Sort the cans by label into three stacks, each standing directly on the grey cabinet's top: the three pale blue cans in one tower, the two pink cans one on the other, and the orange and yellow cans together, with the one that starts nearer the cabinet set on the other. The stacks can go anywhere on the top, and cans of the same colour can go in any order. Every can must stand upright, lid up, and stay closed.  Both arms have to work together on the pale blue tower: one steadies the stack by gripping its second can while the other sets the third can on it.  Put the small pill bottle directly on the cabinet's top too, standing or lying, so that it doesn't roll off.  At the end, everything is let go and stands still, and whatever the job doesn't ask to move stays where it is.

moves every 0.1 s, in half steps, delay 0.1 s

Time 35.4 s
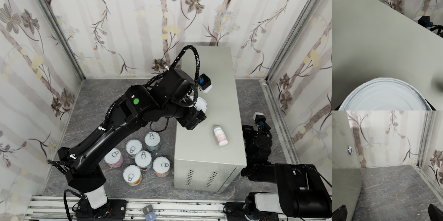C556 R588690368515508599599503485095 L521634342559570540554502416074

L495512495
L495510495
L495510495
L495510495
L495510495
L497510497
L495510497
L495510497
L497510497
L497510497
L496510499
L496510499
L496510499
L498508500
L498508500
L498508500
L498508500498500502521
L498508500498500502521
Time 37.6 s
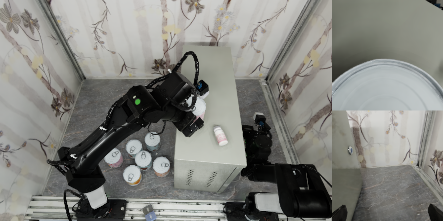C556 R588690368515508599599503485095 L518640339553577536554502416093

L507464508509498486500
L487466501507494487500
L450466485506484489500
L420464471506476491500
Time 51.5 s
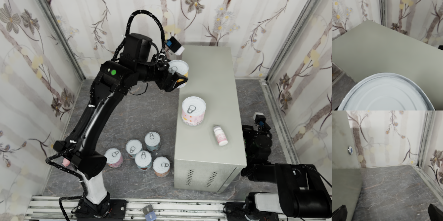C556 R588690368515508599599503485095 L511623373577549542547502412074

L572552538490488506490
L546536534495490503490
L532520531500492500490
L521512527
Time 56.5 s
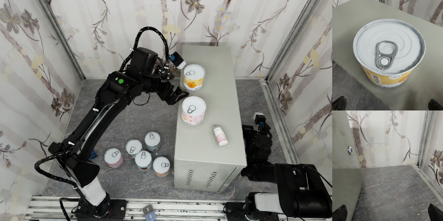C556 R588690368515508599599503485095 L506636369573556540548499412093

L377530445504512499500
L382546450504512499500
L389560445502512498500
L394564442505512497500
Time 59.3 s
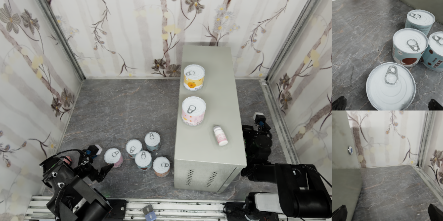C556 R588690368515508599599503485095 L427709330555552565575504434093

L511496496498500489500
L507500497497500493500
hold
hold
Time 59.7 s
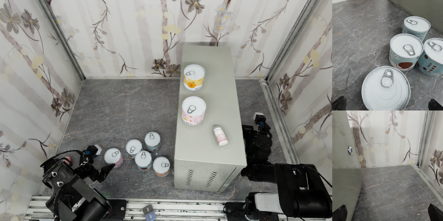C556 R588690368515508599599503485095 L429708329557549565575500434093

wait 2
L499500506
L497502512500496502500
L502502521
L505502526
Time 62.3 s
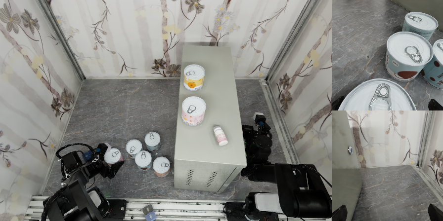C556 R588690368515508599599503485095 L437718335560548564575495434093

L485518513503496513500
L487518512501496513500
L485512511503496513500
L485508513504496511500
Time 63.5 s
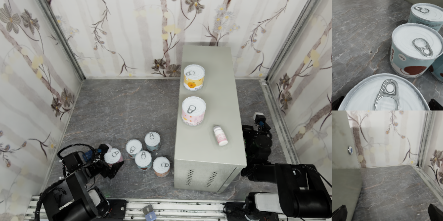C556 R588690368515508599599503485095 L435722336557550565576498435093

L497496503
L499496504
L500496502
L500496502
L498496502
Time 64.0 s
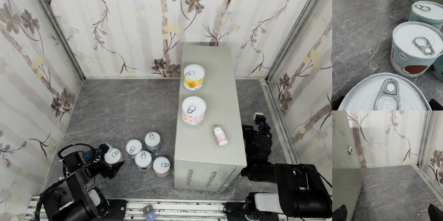C556 R588690368515508599599503485095 L435722336557551565576499435093

hold
hold
hold
hold
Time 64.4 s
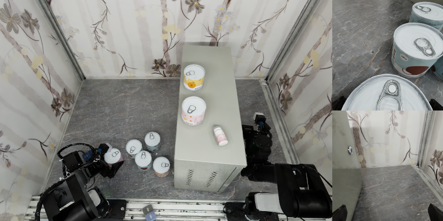C556 R588690368515508599599503485095 L435722337556550565576500435093

hold
hold
hold
hold
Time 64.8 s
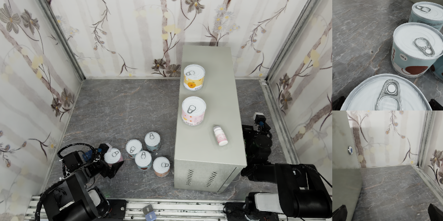C556 R588690368515508599599503485095 L435722337557551565576499435093

hold
L502500500500500498465
L502500500500500498465
L502500500500500498482
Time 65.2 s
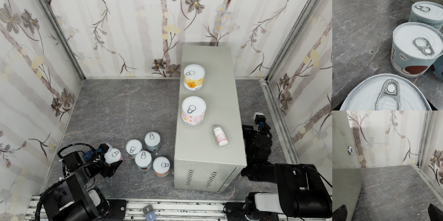C556 R588690368515508599599503485095 L435722337557551565576499434074

L502500500500500498485
L502500500500500498485
L502500500500500498485
L503492495495498495490
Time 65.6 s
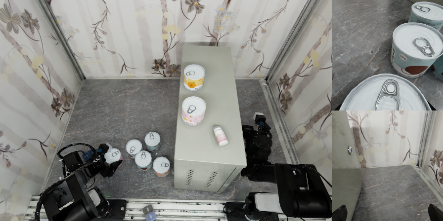C556 R588690368515508599599503485095 L435722337557550565575499434074

L506486489491498492490
L503456495490496492490
L497424503489494494490
L494382519495492497490
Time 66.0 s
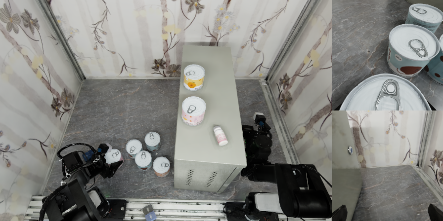C556 R588690368515508599599503485095 L435719336557551564576496435074

L499362524493492496490
L525358516491498496490
L543362507487500493490
L560366499489504496490
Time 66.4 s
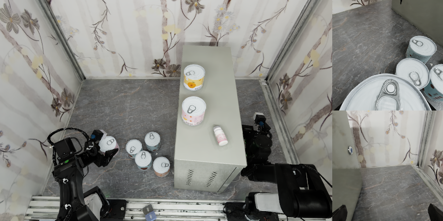C556 R588690368515508599599503485095 L436696341556551566576499435074

L564366497490504498490
L566364496492504498490
L564362497494504501490
L562360497498502502490
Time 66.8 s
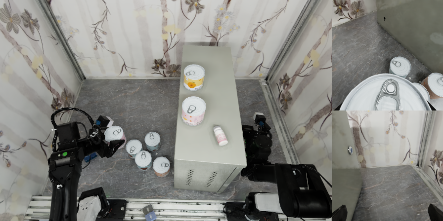C556 R588690368515508599599503485095 L448675341562552558570497428074

L559360500498502502490
L560362499500500502490
L559362500502498502490
L564362497503498503490
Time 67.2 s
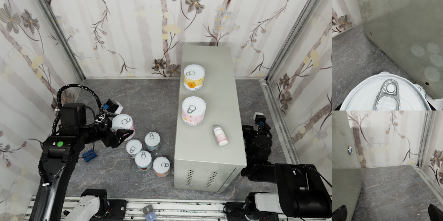C556 R588690368515508599599503485095 L461653340567554551563495422074

L564360497505496503490
L568364496505494503490
L571366495508492502490
L572376491508492500490
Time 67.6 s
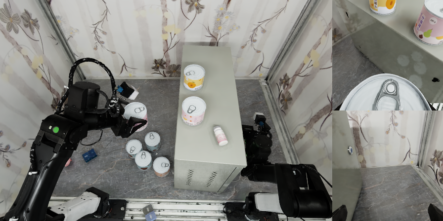C556 R588690368515508599599503485095 L476633338570556544556496417074

L570384490511490498490
L555404493511488498490
L544418495511486496490
L526436502513488495490
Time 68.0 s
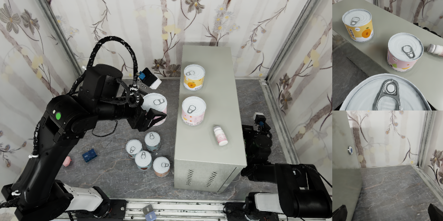C556 R588690368515508599599503485095 L491618334572557540551497414074

L518442504514490491490
L504450509514490491490
L498454510517490489490
L494456511517490487490
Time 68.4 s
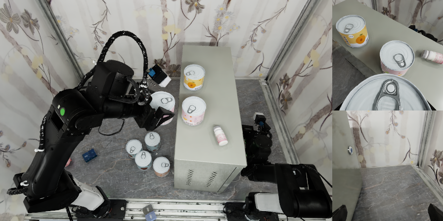C556 R588690368515508599599503485095 L496615332570559540551498414074

L494458511517490487490
L494456511515492487490
L494454509517492487490
L494454507515494487490
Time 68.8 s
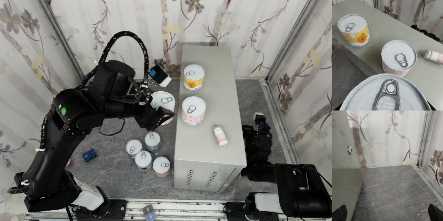C556 R588690368515508599599503485095 L496616333569559541552498415074

L495454505516496485490
L497456503513498486490
L500466502510498490490
L503484505505500495490
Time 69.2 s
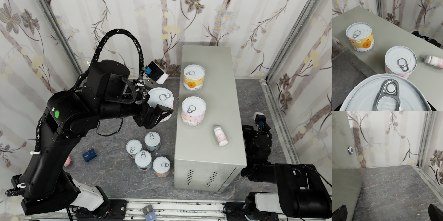C556 R588690368515508599599503485095 L494610333571553547554501416074

L505500505
L505508503
L503510503
L504510501
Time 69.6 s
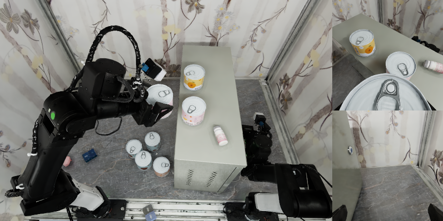C556 R588690368515508599599503485095 L495609334572551547554501416074

L504510501
L504510501
L503510503
L504508501
L504506499
L504506499
L502506502
L502506502
L502504500
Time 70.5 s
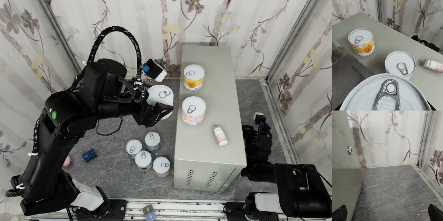C556 R588690368515508599599503485095 L495609334572552547554501416074

hold
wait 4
L509500506500496500490
L518500512
L549498521500494500490
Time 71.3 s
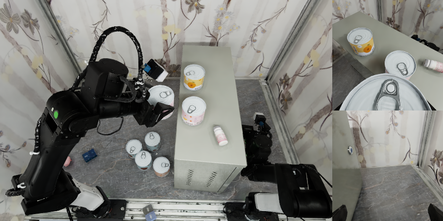C556 R588690368515508599599503485095 L496610334572553546554501416074

L572492526500494500490
L591488526501494496490
L591494526501492496490
L573502524500492498490
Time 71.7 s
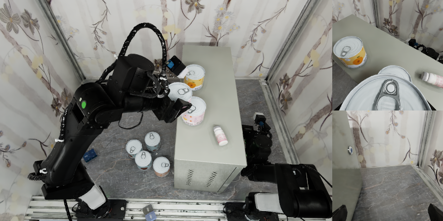C556 R588690368515508599599503485095 L510611338572554544552501415074

L559500523502492498490
L535492520503494497490
L520484512505496495490
L503486505503496495490
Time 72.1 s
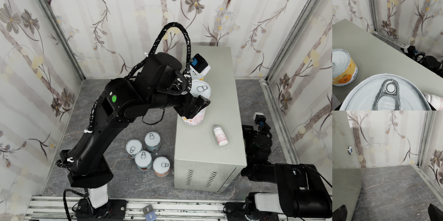C556 R588690368515508599599503485095 L522613342572553545552501415074

L494490501503496495490
L492498500503496495490
L486492497506496493490
L481484492506496491490
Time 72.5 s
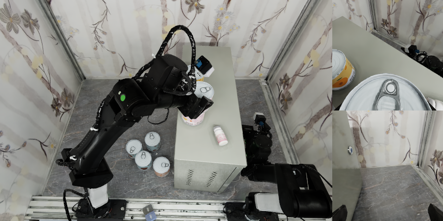C556 R588690368515508599599503485095 L524617343572554544552501415074

L481490492505496495490
L481498494503496497490
L481508492500496500490
L481508492
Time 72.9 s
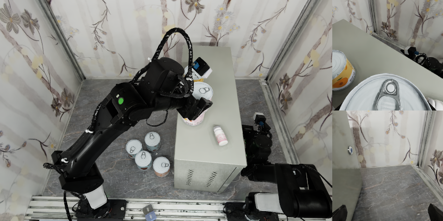C556 R588690368515508599599503485095 L524617342573551545552501415074

L481508494499496504490
L483508494499496506490
L483508494497496505490
L483508494497496505490
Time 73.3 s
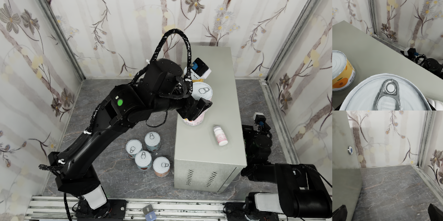C556 R588690368515508599599503485095 L523617342574550546552501415074

L483508494497496505490
L483508494497496505490
L483508494499496506490
L485508495499496506490
L489508494
L495506497
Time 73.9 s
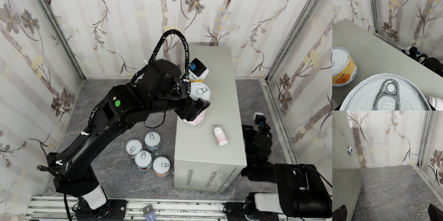C556 R588690368515508599599503485095 L522617342572551547554500416074

L500506498
L502506498
L502506500
L500506500
L502506500
L500506500
L500506500
L500506500
L500506500
L500506500
L500506500
L500506500
L500504500
L502506498
L500504500500502502521
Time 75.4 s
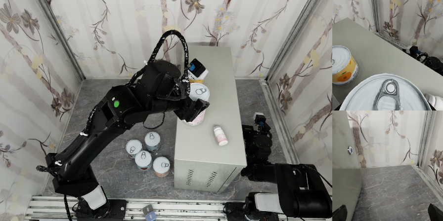C556 R588690368515508599599503485095 L521617342572551547555501416074

L500504500500502502521
L502502500500500500516
L507492504
L509488506501500494500
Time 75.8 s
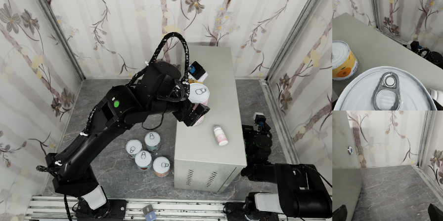C556 R588690368515508599599503485095 L520619341570554546554502416093

L507488504501500494500
L495488495501502496500
L485490484500506498500
L471492475498508500500
L456494468498512502500
L450496465498514502500
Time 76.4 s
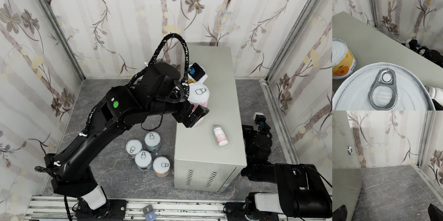C556 R588690368515508599599503485095 L519619339571555543551502414093

L447502470497514503500
L447516470496518509500
L445530470493524513500
L432558475491532521500
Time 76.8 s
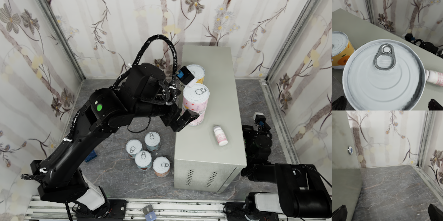C556 R588690368515508599599503485095 L512619336573556539546502411093

L417580478489538524500
L411602487490542527500
L414614492490546527500
L423620496492548527500
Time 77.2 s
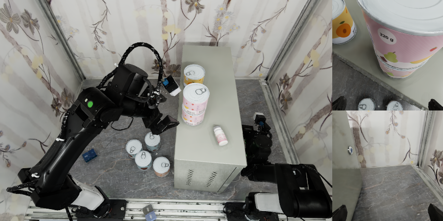C556 R588690368515508599599503485095 L496635338568569526534502406093

L429622497493550525500
L429622495495550522500
L429624497498550518500
L430624501501550516500
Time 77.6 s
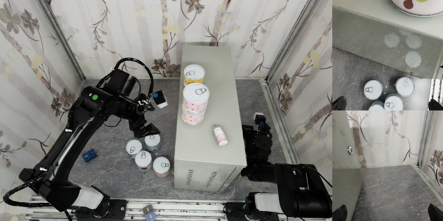C556 R588690368515508599599503485095 L484653342561578513518502402093

L433622508503552513500
L432626510504552511500
L430634512501552513500
L430636510500552510500
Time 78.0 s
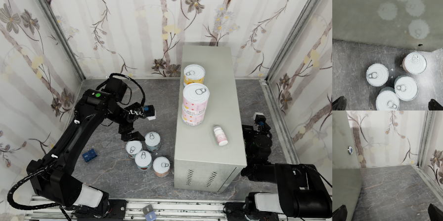C556 R588690368515508599599503485095 L471673345554584502498504400093

L431634508501552506500
L432628504499548504500
L431624499497546503500
L440604495496540501500
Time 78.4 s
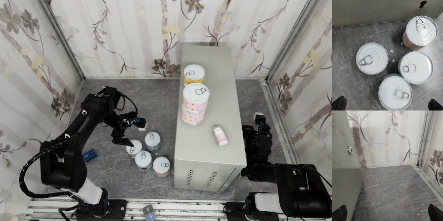C556 R588690368515508599599503485095 L460694349550586491477504403093

L449588489494534501500
L465562480490524500500
L478542471484516499500
L486524468482508498500
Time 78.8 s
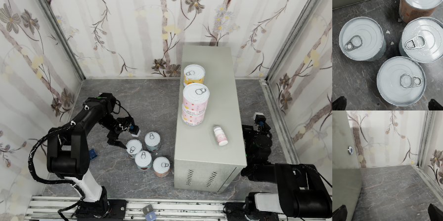C556 R588690368515508599599503485095 L453707352548587487462506408093

L491516465482504498500
L493510466482502500500
L495510464480500500500
L495508464480498500500
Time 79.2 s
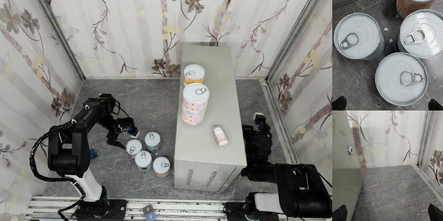C556 R588690368515508599599503485095 L452709352547587486459508409093

L495508464480498500500
L495506466480498500500
L496502471484498499500
L498500479488500499500
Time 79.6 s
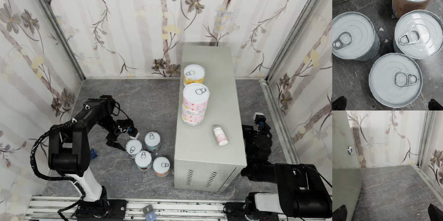C556 R588690368515508599599503485095 L451710350547586482460503409093

L501498486492500498500
L503496495
L502496498
L503498503
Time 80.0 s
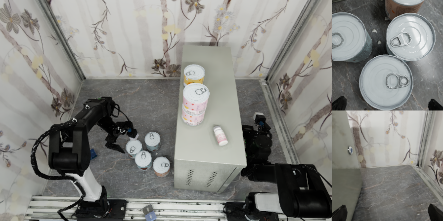C556 R588690368515508599599503485095 L451710347547585478460499408093

L503498505
L503498505
L503498505
L503498505
L503498505
L503498505
L501498504
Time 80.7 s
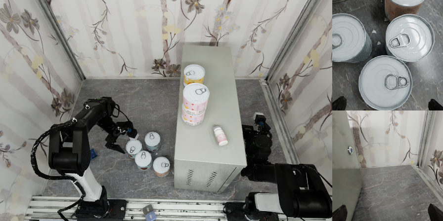C556 R588690368515508599599503485095 L451710347547585478460498408093

L501498504
L501498504
L501498504
L499498504
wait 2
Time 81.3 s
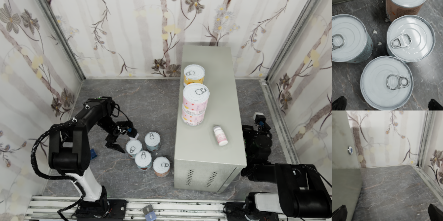C556 R588690368515508599599503485095 L451709347548585478460499408093

hold
L505512505501498494500
L510522508503498488500
L513532505501496488500
L511538496496496489500
L510536490494496490500
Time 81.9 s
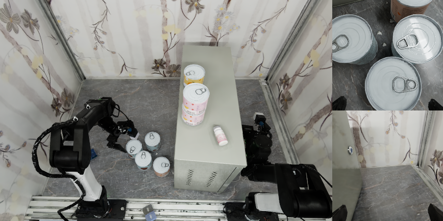C556 R588690368515508599599503485095 L453712349552583480461502408093

L510532492496496491500
L510530490496496491500
L510530490496496491500
L512532490493496492500
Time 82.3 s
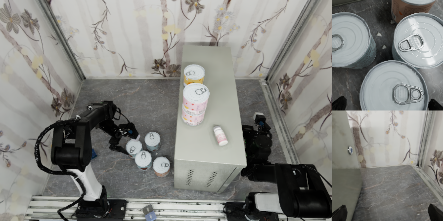C556 R588690368515508599599503485095 L454716348555581479462502408093

L512532490493496492500
L515530489495496495500
L515528487495496495500
L517526485495496497500
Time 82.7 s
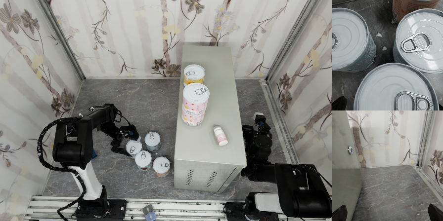C556 R588690368515508599599503485095 L456720348558579479462502407093

L517528485495494497500
L519526479494498499500
L520524476492500500500
L514516481494500501500
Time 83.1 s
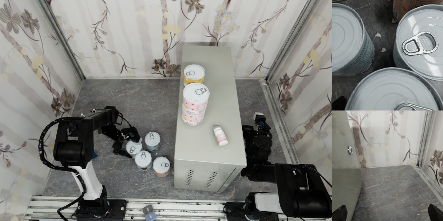C556 R588690368515508599599503485095 L457724347559578479463502407093

L510512484494498501500
L507510485494498501500
L507508485494498501500
L505506485494498501500
